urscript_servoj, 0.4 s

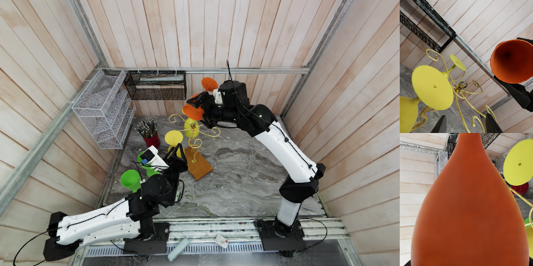R joints 47 106 133 -48 -8 76, 337 77 457, 53 76 -37, -6 -40 -91, 80. L joints -71 42 39 12 -65 -40, 216 148 376, 99 -11 6, -12 -67 73, 37. Camera -124 66 882, 63 -1 -78, -2 -100 0
servoj([0.8131, 1.8533, 2.3266, -0.8445, -0.1333, 1.3225]) # right
rq_move(33) # right
servoj([-1.2416, 0.7374, 0.6864, 0.2018, -1.1274, -0.6913]) # left
rq_move(154) # left

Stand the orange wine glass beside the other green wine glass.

servoj([0.9494, 1.7416, 2.1374, -0.7562, 0.0003, 1.4939]) # right
rq_move(60) # right
servoj([-1.2137, 0.7291, 0.6473, 0.4834, -1.0141, -0.5091]) # left
